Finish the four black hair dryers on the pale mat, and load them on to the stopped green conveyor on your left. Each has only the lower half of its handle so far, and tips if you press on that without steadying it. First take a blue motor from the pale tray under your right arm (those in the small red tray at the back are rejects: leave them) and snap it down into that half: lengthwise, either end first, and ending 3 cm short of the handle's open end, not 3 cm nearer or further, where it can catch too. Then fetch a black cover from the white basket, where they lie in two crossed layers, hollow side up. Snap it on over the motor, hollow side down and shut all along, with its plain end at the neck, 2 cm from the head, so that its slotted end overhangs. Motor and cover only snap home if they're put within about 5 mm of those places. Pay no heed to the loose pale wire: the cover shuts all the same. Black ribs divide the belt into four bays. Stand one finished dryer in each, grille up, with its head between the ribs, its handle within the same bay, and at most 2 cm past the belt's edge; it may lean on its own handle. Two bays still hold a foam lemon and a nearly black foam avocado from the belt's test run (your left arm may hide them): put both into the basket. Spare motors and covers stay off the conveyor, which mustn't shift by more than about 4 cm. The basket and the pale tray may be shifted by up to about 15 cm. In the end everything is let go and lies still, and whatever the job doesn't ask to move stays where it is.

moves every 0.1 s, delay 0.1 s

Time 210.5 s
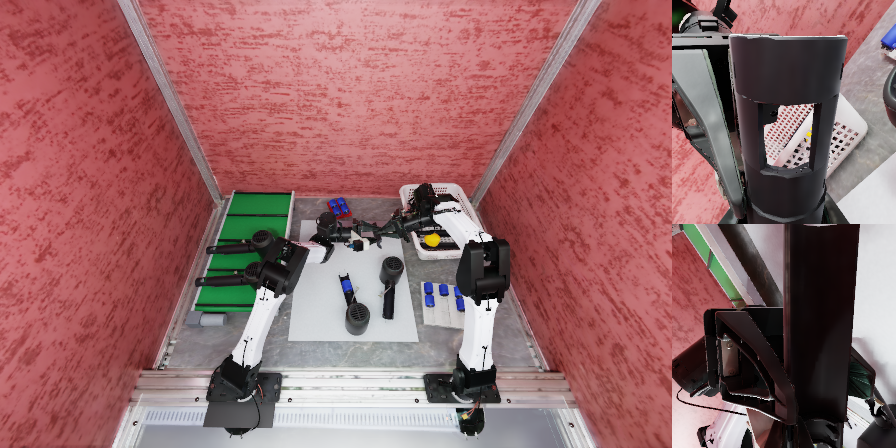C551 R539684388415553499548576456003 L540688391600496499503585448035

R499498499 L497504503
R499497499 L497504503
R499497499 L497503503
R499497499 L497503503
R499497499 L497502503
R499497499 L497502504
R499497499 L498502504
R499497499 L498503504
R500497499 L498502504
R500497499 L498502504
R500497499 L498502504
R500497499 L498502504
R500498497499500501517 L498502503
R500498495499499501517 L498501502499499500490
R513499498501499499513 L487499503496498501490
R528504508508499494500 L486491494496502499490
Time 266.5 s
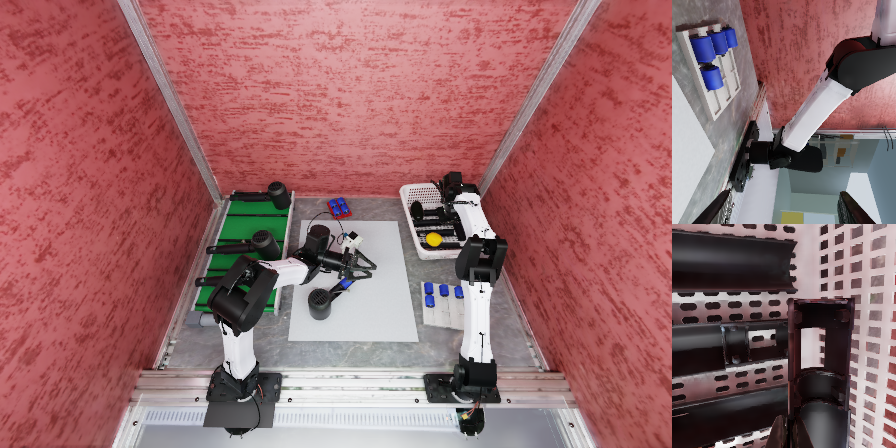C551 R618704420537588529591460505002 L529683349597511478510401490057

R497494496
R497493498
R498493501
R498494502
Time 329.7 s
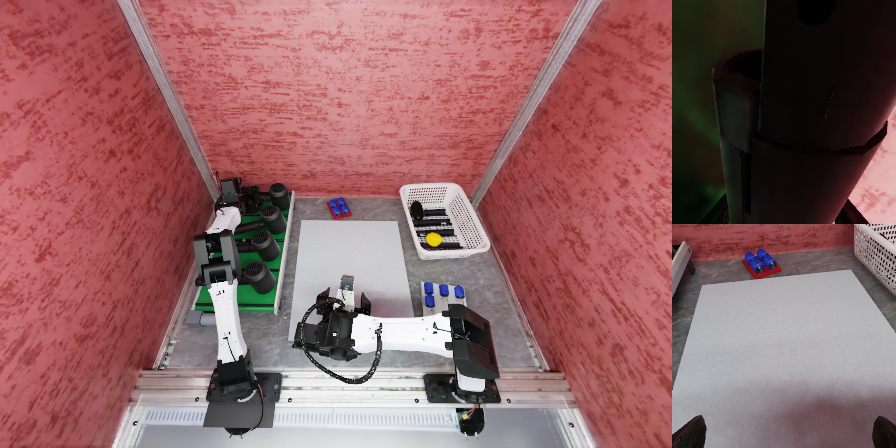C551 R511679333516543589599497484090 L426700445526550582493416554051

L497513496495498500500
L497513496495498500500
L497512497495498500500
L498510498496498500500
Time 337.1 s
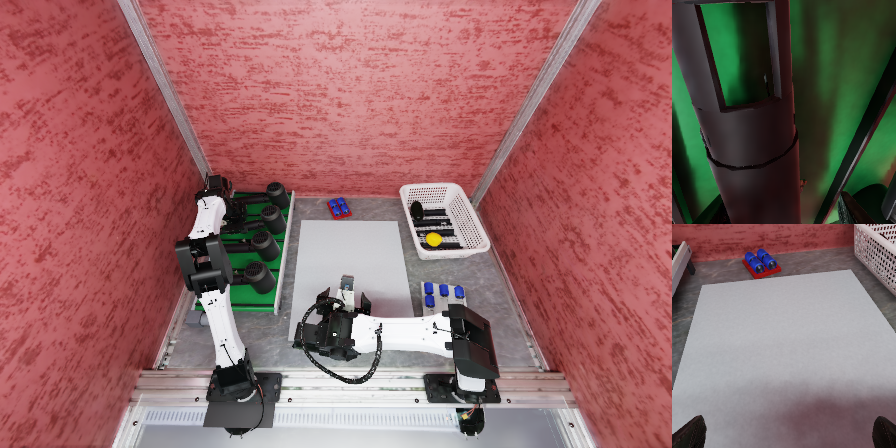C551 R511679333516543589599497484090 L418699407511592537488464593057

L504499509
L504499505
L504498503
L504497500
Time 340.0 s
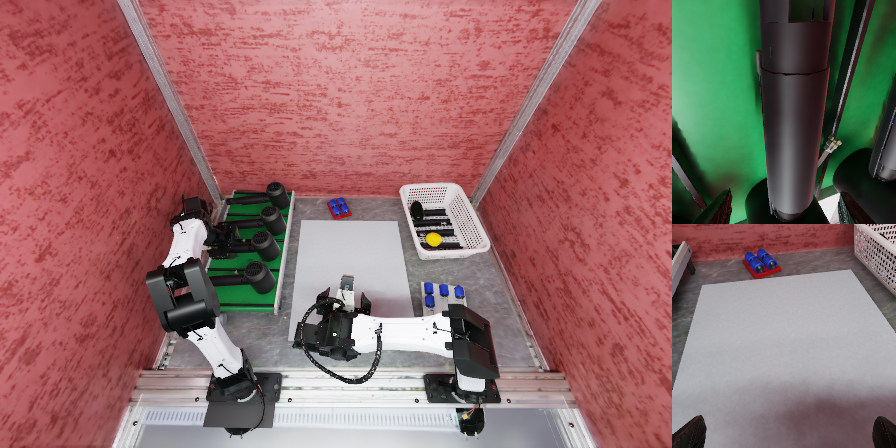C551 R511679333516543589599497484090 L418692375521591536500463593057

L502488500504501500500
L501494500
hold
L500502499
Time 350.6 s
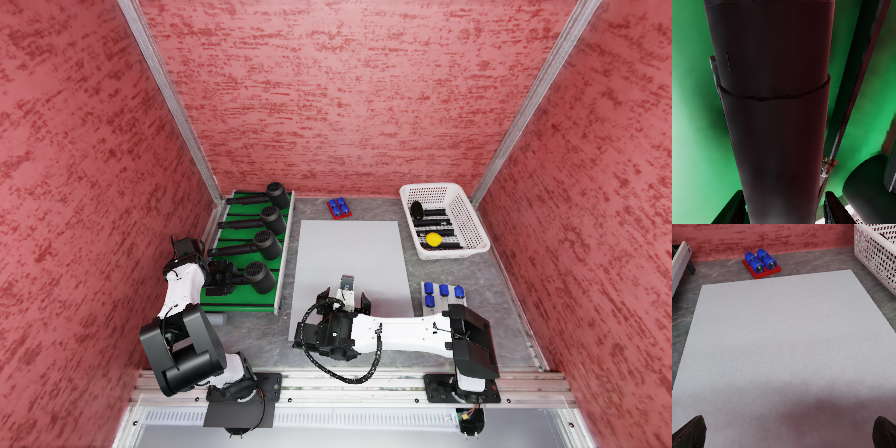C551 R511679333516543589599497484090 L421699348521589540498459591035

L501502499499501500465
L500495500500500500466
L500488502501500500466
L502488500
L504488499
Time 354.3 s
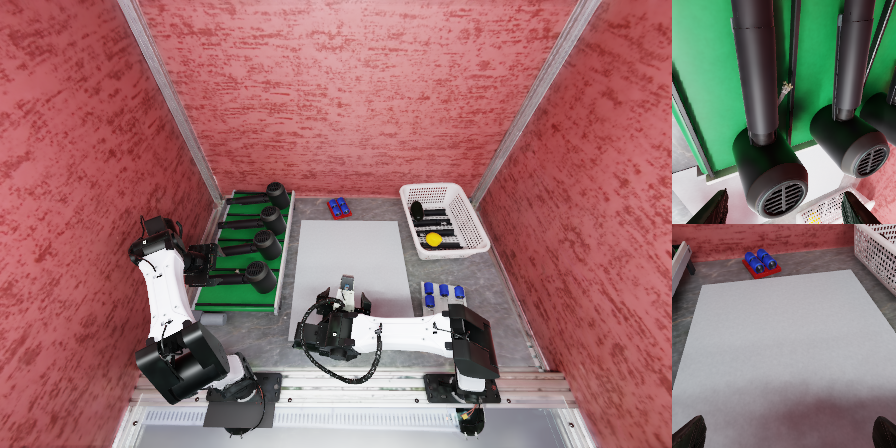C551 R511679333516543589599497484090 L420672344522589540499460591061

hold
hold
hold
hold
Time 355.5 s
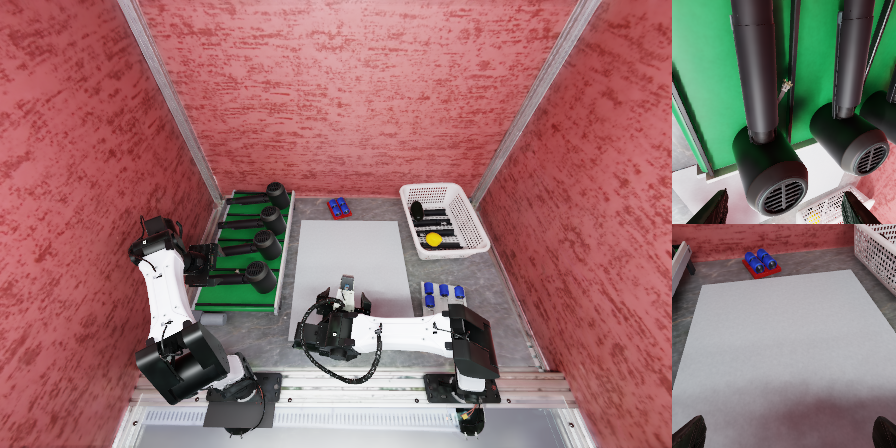C551 R511679333516543589599497484090 L420672344522589540499459591061

done
